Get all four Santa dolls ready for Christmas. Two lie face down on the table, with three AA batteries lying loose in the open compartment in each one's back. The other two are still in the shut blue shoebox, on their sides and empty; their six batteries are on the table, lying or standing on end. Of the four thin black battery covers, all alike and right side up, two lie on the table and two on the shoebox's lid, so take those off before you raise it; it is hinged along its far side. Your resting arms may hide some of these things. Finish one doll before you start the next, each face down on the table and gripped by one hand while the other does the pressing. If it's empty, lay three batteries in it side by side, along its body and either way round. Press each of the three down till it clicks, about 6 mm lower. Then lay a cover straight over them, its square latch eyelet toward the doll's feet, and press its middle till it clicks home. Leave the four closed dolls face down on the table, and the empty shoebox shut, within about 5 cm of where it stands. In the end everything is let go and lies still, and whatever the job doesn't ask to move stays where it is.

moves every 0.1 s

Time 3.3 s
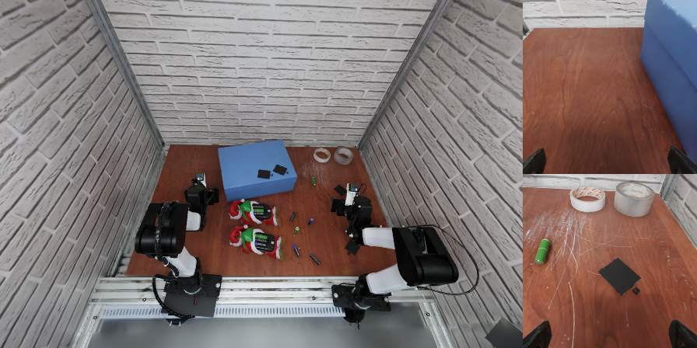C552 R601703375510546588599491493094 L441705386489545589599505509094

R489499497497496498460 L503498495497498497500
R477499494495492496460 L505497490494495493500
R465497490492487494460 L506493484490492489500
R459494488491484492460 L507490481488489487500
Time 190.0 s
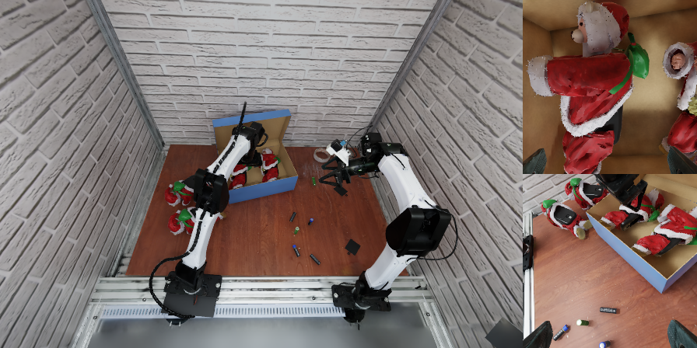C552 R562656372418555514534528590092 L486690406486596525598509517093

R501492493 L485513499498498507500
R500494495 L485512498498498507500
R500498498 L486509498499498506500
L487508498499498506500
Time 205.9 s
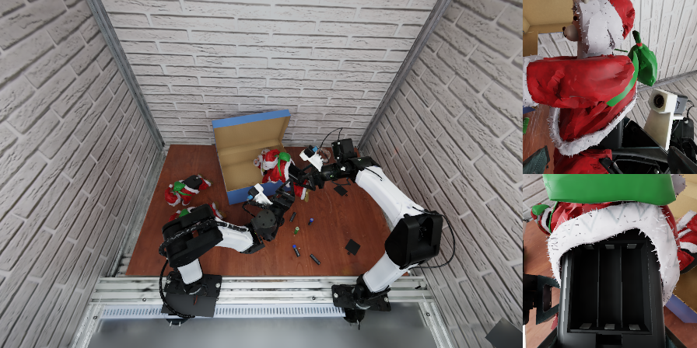C552 R540664371419556517538527588067 L528660361537486592516404479093

R500498499 L495512499498498505500
R500498499 L497509499499499504500
R499498499 L499507499499499503500
L500504500
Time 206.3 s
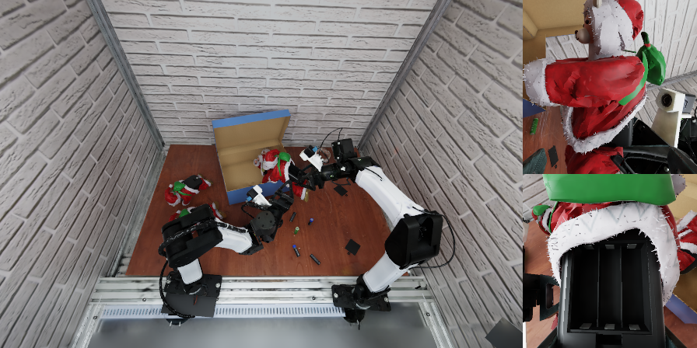C552 R540663371419556517538528588067 L527662361536488593520404480093

L501502500
hold
hold
hold
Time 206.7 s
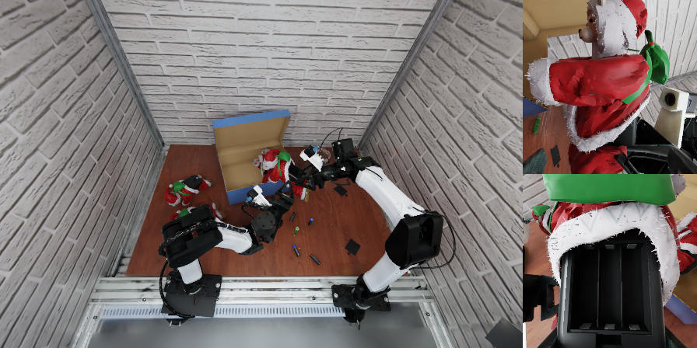C552 R540663371419556517538527589067 L527663361536489593521404481093

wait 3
L495501500495501500500
L489502501490502500500
L481503498483503499500
L478509495477504499500
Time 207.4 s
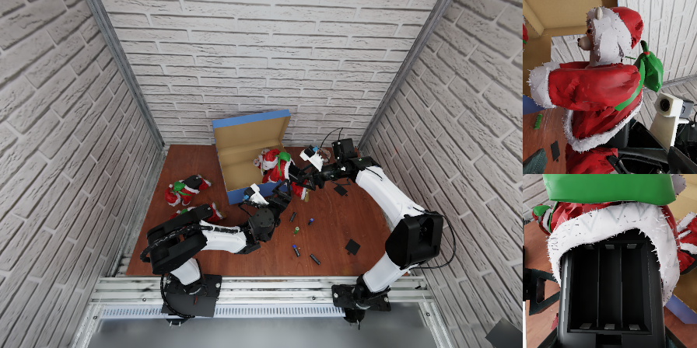C552 R540663371419556517538527589067 L524659360537495593518403487093

L477521492472505501500
L478532490469506503500
L478537488467506504500
L478535486467506503500
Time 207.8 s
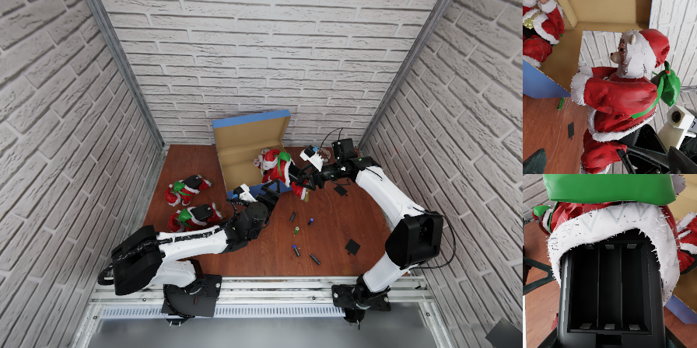C552 R540663371419556517538527589067 L515662357541518590518402511093

L478530484467506501500
L478527483468505500500
L477526482467505500500
L477525480467505500500
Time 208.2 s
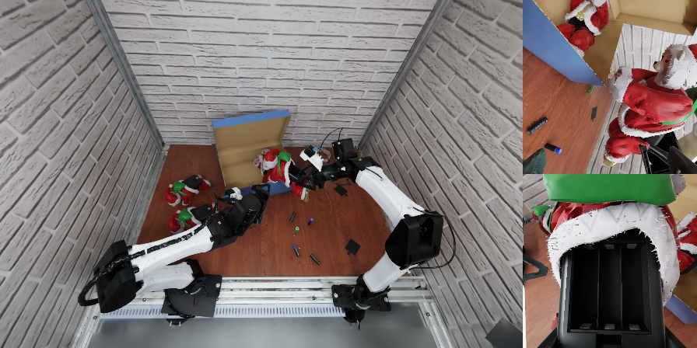C552 R540663371419556517538527589067 L508667353545541579519409537093

L477523479467506500500
L477522477468506499500
L477521475468506499500
L478519474468506498500
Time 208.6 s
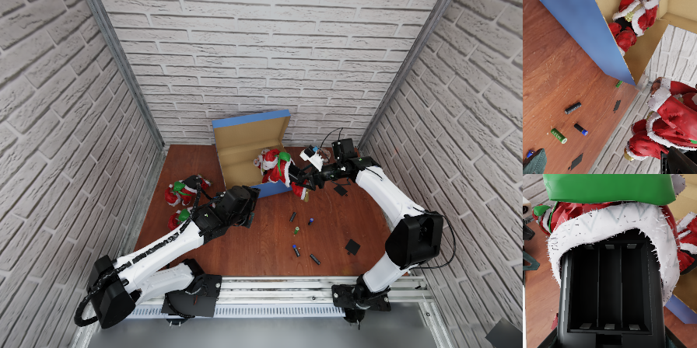C552 R540663371419556517538527589067 L499673349547562563521423560093

R497506488500497498490 L479516473468506498500
R494513475500495497490 L479514473468506497500
R491520463500493495490 L482513473471507497500
R488527456500491493490 L484513474473507498500
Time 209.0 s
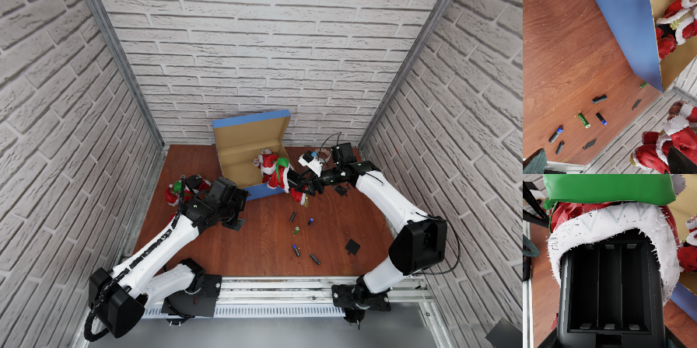C552 R538665363419557513533527590067 L491676344549575544520441578093

R489528461501491492490 L488512475476508498500
R491531464502492491490 L488510477477507498500
R493532465503493490490 L488508479478506497500
R493533464503493490490 L487507480479506497500
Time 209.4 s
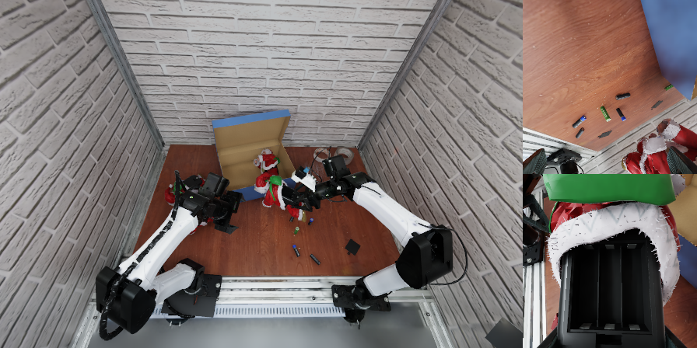C552 R534671350421561504525526593067 L486680340551582525523459588093

R492531465503493490490 L487507479479506497500
R492531466503494491490 L487506479479506497500
R493532466503494490490 L488506478479506497500
R492533466503495490490 L489506478479505497500
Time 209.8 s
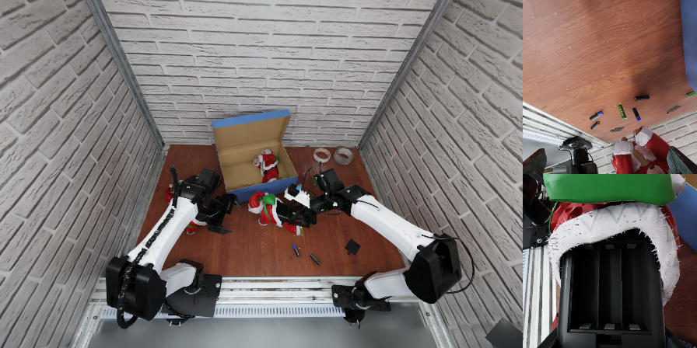C552 R530677336425566498517522596067 L481683336552585508526475593093

R491533468504496491490 L490507478479505497500
R490533469504497491490 L490507479480504497500
R487534473505500492490 L495509480482504497500
R483534477506503492490 L499511480484503497500
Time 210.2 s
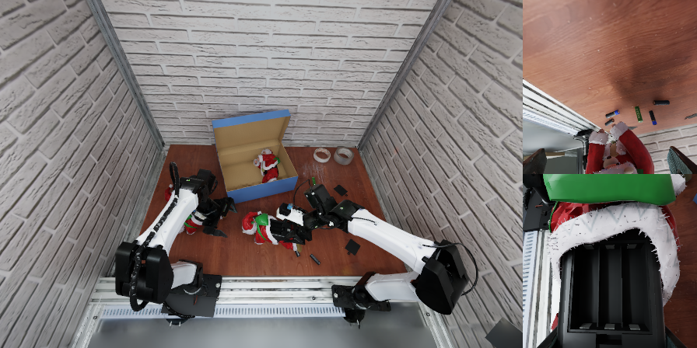C552 R525685323429570493510519598067 L478687332552585493530489595093

R481534480507506493490 L503513480485503497500
R477534488510513495490 L506516482487501497500
R476532496513517498490 L508517484489500498500
R482524507513518500490 L508512488492499498500
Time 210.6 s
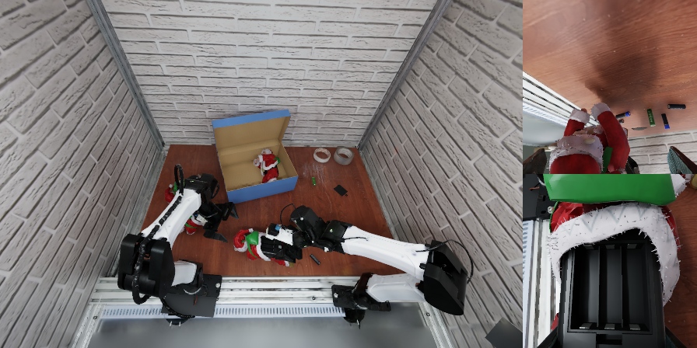C552 R518695312433574498512513598067 L479691329553584486533495594093

R486519515513519502490 L506506493494498498500
R487516519513520503490 L504503495494497498500
R491514518511517503490 L502502494494496498500
R495517516509513501490 L502502493493497499500
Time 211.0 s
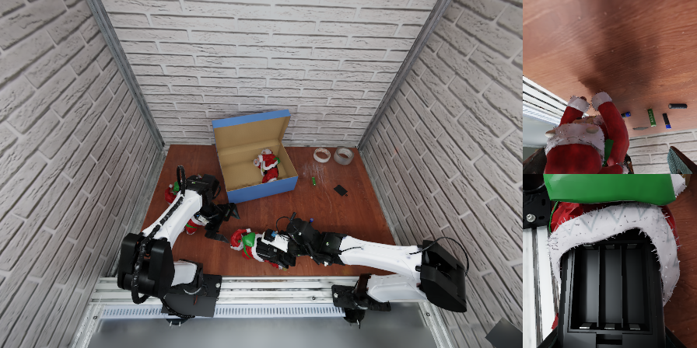C552 R514698312431571512522506597067 L480692329553583486534494594093

R498519517507510500490 L502502492493497499500
R500522515506508499490 L502501493493497499500
R501522511505507499490 L501501493494497499500
R501517510504506499490 L501501494495498499500
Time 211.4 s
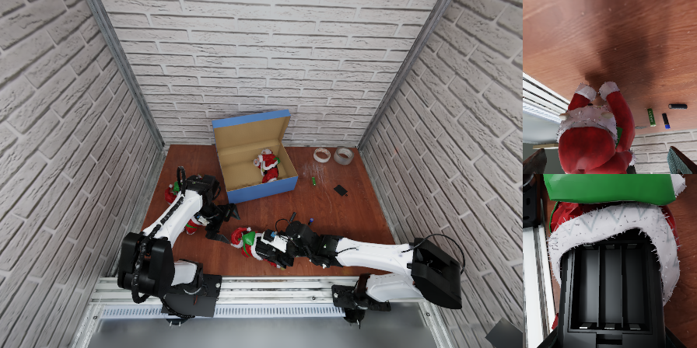C552 R514702314431571516526504596067 L480692328554582485532497595093

R501515509504505499490 L500501495496499500500
R501515510504505499490 L500500497
R502518509504505498490 L499500498
R503521508503505498490
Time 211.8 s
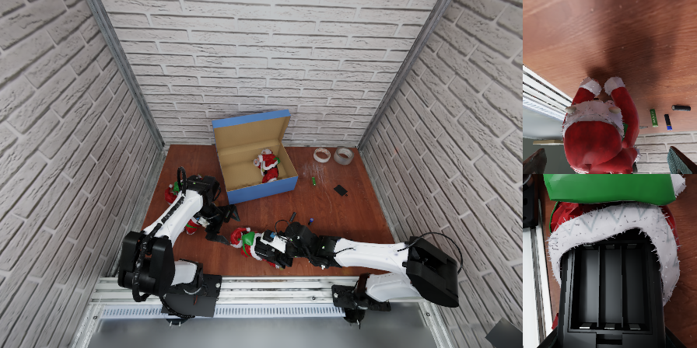C552 R513704314430570516526504596067 L480692327555582483531500595093

R503517508504505498490
R503514508504505498490
R503510508504505498490
R503510508504505498490
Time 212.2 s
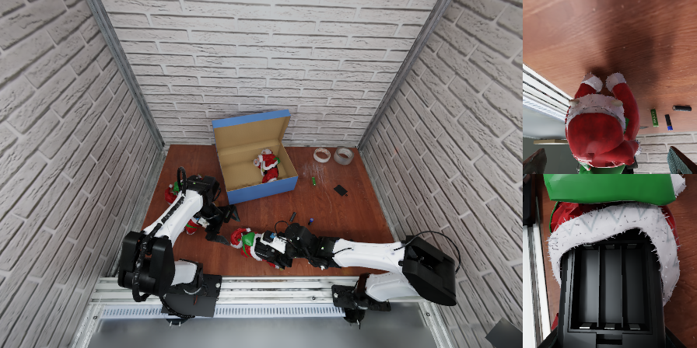C552 R513705314430570517527504596067 L480692327555582482531500595093

R504511508503505498490
R504511508503505498490
R504510507503504497490
R503506505502503498490
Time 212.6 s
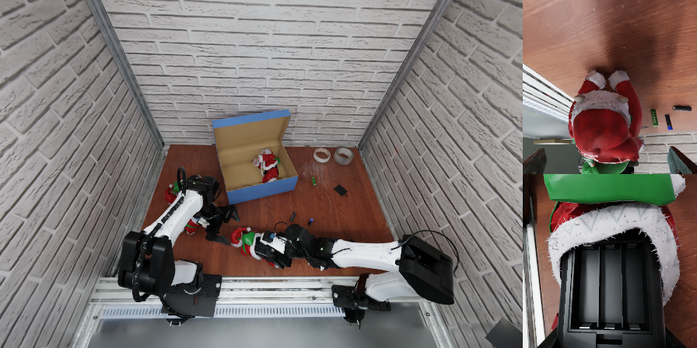C552 R513706316430569519528502596067 L480692327555582482531500595093

R504506503501502497490
R504506502
R504506501
R504505500
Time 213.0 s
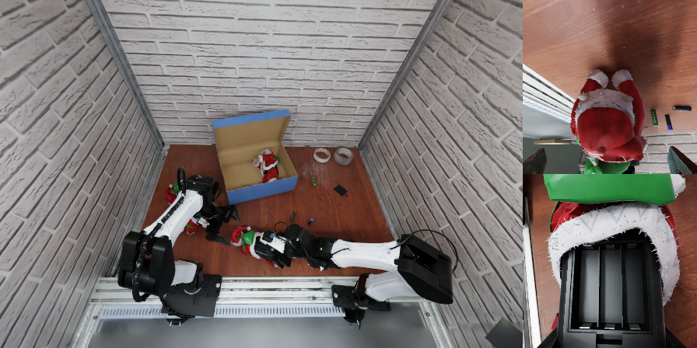C552 R513706316431569521529501596067 L480692327555582482531500595093

R504505500
R504505500
R504505500
R504504500
R504504499
R504504499
R503504499
R503504499
R503504499
R503504499
R503504499
R503503499
R503503498
R502503498
R502502499
R502502499
R502502499
R501502499
R501502499
R501502499
R501502499
R501502499
R501501499
hold
R501501500
R501501500500500500526
R501501499500500500526
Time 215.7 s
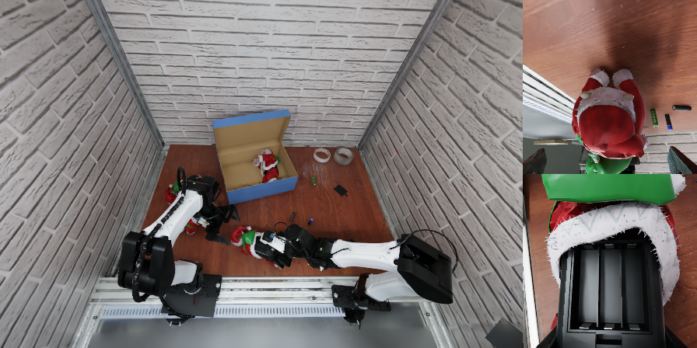C552 R514708316433571521530501595080 L480692327555582482531500595093

R501501499500500500524
R493492501501499504500
R487485504502499508500
R486484504503499509500
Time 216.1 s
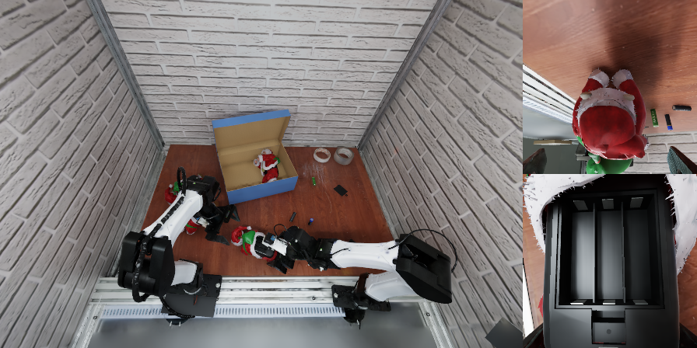C552 R517711315437575520531501595093 L480692327554582482531500595093

R487484504503499508500
R498477501502499507500
R512470498501500505500
R520465500498506503500
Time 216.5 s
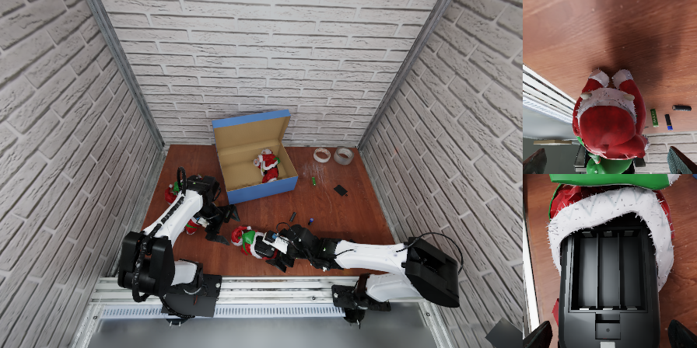C552 R517704316432570523531499595093 L480692327554582482531500595093

R527470502495512499500
R527486507490518494500
R523493512488522492500
R520496518487525493495
